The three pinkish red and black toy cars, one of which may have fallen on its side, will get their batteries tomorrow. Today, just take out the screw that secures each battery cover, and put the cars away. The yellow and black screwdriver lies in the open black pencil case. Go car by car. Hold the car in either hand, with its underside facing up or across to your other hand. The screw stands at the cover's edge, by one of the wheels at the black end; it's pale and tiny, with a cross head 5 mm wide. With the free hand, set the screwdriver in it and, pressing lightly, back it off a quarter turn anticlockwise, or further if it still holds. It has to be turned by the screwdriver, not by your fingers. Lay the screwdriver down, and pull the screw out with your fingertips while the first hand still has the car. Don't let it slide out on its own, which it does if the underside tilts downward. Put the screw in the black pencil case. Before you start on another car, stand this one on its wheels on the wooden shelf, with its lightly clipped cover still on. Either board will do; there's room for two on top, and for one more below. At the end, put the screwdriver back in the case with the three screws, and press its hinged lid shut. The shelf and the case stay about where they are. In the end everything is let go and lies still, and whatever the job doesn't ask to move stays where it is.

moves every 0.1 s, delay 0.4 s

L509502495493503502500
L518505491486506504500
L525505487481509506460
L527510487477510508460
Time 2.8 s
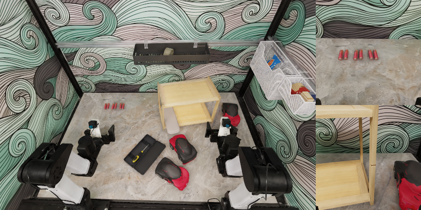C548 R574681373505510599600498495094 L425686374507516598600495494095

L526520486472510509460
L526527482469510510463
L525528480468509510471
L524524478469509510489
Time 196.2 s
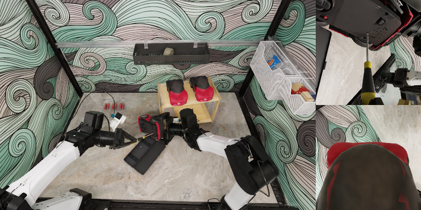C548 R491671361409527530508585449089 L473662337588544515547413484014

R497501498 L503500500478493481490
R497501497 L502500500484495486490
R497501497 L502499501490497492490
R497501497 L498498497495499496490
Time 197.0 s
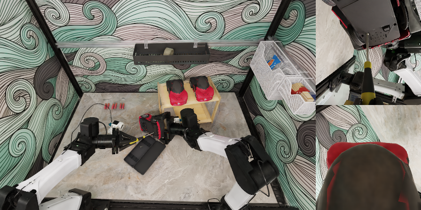C548 R491671362409527531508585449089 L473662338596523515519404522014

R502506501 L493501490
R503506503 L492501490503501500490
R505506505498502498490 L492500491503501500490
R505505506499503499490 L493503491
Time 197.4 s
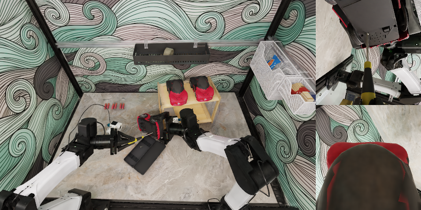C548 R489670360408525529508587451089 L471661337596522515518405525014

R504502507 L497508491498502501490
R503500506 L498511493496502501490
R502500505 L499510493496501501490
R501500505 L499510494496501501490
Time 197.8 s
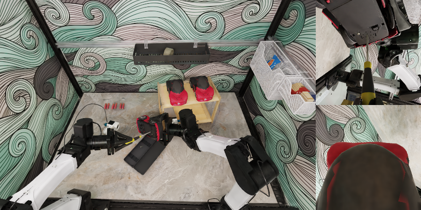C548 R489671359408527527510585448089 L469658336597520517517403519014

R501500505 L499510494496501501490
R501500504 L499509495496501501490
R501501502 L499508496496500501490
L500507497
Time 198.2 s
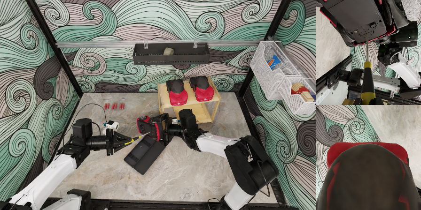C548 R489671360408527528510585448089 L469658335597520516517403518014

L500505498
L500502500
hold
hold
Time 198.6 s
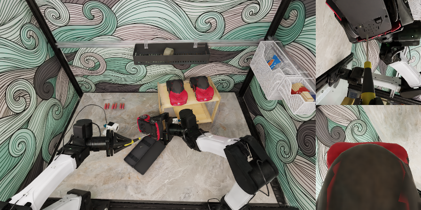C548 R490671360408527529509586449089 L469659334597521515518404521014

hold
L497508497507500506490
L493516493513501511490
L490523490518501516490
L488527490521501519490
L488532493522501521490
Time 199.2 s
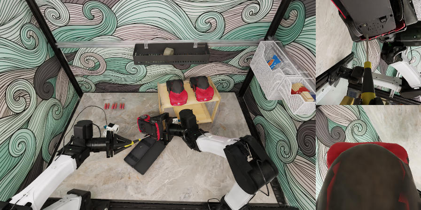C548 R490671361408526529509586449089 L469661334597522515518404522014

L489536495522501521490
L492539500521501522490
L494538504521501522490
L498534510523502522490
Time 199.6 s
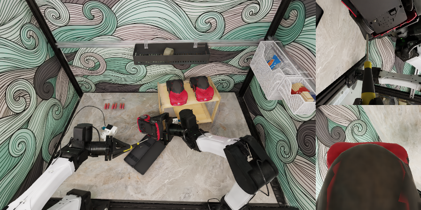C548 R490671361408526529509586449089 L466666330593532518532405502014

L499532515524501522490
L501529521526501522490
L502527525526500522490
L502525528527499521490
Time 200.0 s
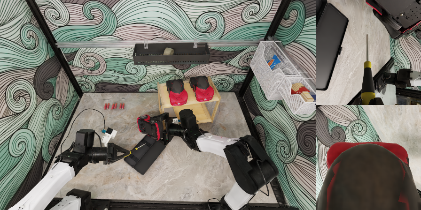C548 R490671361408526529509586449089 L465677329586546523550415485014

L502523529528499521490
L502521531528499520490
L503519532528499520490
L503518532529499520490
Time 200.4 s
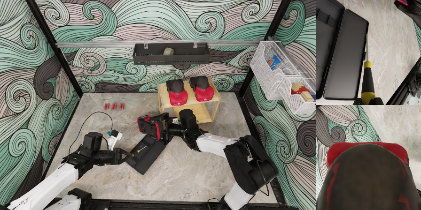C548 R490671361408526529509586449089 L466686331578556529563429469014

L503517531529499519490
L503516531530499519490
L503514532530499518490
L504511530529499516490
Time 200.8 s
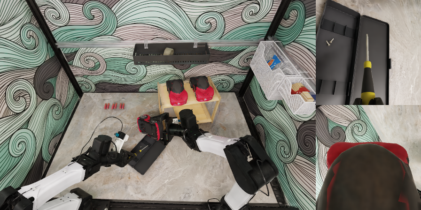C548 R490671361408526529509586449089 L468697336565565540575455452014

L504507529527498513490
L503503526524498511490
L502495522519498506490
L501496517513497503490
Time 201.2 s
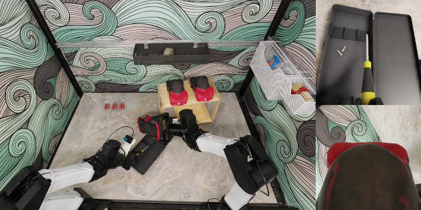C548 R490671361408526529509586449089 L469705340555567549579478442014

L501498513509497501490
L502502510507498500490
L502504508505498500490
L503503508505499499490
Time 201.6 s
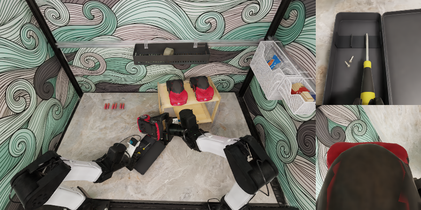C548 R490671361408526529509586449089 L470709345549563560579498439014

L502505506504499500490
L501506505503499500490
L500505503
L499504502
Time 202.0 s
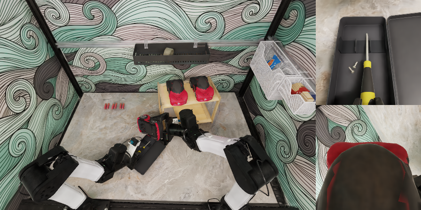C548 R490671361408526529509586449089 L470711347548562562579499439014

L498503501
L498503501
L498503500
L498503500
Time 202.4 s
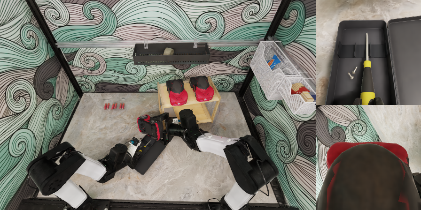C548 R490671361408526529509586449089 L471712348549559564579500439014

L498503500
L498503500
L498503500
L498502500
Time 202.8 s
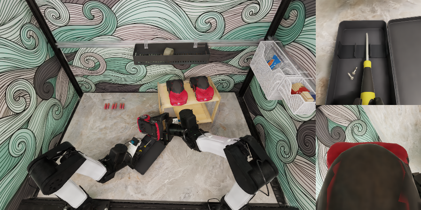C548 R490671361408526529509586449089 L471712348549559564579500439014

L498502499
L499502499
L499502499
L499502499
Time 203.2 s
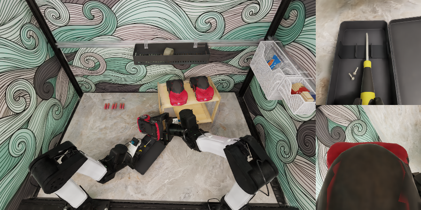C548 R490671361408526529509586449089 L471712348548559565580501440014

L499502499
L499502499
L499502499
L499502499
L499502499
L499502499
L499502499
L500502499
L500502498
L500501498
L500502499
L499501499499500501514
L500501499499500501513
L500501499500500500512
L503494503
L503494503502500498500
L503494503
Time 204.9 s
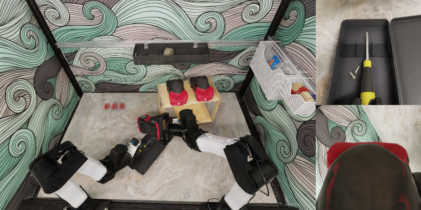C548 R490671361408526529509586449089 L470714347546562564580501440025

L499477495502500494500
L496460488501501490500
L502440486500501483500
L511434488498502478500
L516441490493503477500
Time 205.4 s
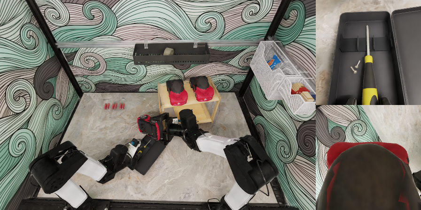C548 R490671361408526529509586449089 L470713347546562564580501440026

L521443492491503477500
L526438496491503475491
L529432498493503474491
L527449502494503479494
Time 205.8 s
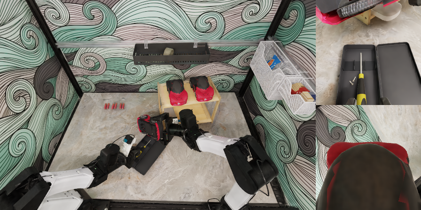C548 R490671361408526529509586449089 L471695344557549566578491439026

L523467504496503484500
L517482505497502489500
L515484506499501491500
L515477507502501490500
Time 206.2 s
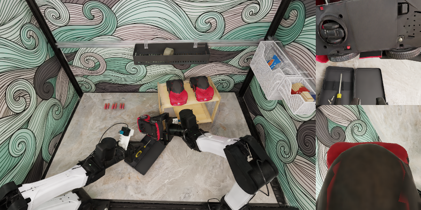C548 R490671361408526529509586449089 L477678344567539563574471439018

L516472509504501490500
L516471510505501490500
L516471510505501490500
L513472508506501491500
